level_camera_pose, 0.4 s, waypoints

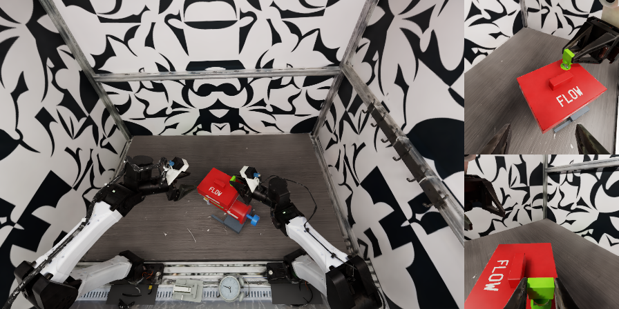R -4 668 407, -83 9 55, 56 0 83, 25. L -167 640 389, 78 47 41, 47 0 -88, 63. Camera 921, -2 78 62, 100 2 0
R499667352417509555556500583025 L458660347578547541547500412063

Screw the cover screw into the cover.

R499668352417510555555501583000
